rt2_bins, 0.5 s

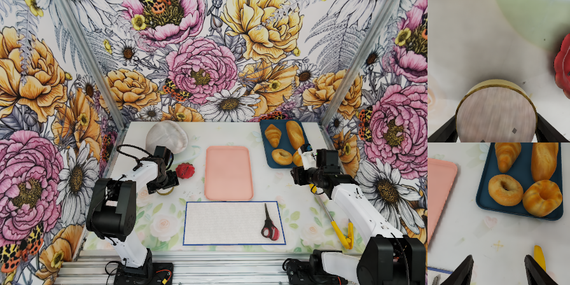R 339 -295 140, 66 11 -75, 17 -99 0, 59. L 334 276 33, 20 5 -98, 33 -94 2, 82. Camera -131 53 886, 65 0 -76, 0 -100 -1

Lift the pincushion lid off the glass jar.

0 128 128 128 128 128 128 92 127 128 118 128 127 128 48
